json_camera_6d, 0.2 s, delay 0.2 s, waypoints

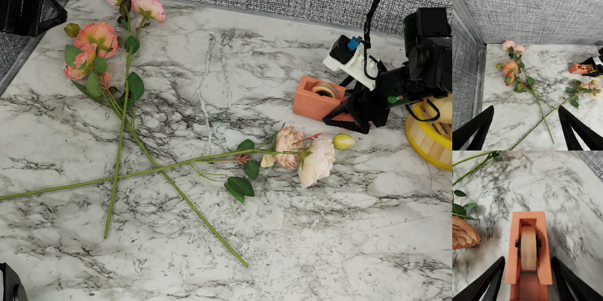R 192 -79 906, -69 18 70, 39 -72 57, 71. L -267 -191 711, 39 -7 92, 90 23 -36, 93. Camera 711, 0 -60 -80
{"right": {"position": [0.192, -0.079, 0.906], "rotation": [-0.609, -0.669, -0.426, 0.392, -0.721, 0.572], "gripper": 0.071}, "left": {"position": [-0.267, -0.191, 0.711], "rotation": [0.186, -0.971, -0.153, 0.903, 0.230, -0.363], "gripper": 0.093}}

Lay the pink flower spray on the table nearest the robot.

{"right": {"position": [0.195, -0.107, 0.854], "rotation": [-0.610, -0.661, -0.437, 0.393, -0.731, 0.558], "gripper": 0.072}, "left": {"position": [-0.267, -0.191, 0.711], "rotation": [0.185, -0.971, -0.148, 0.903, 0.228, -0.364], "gripper": 0.093}}
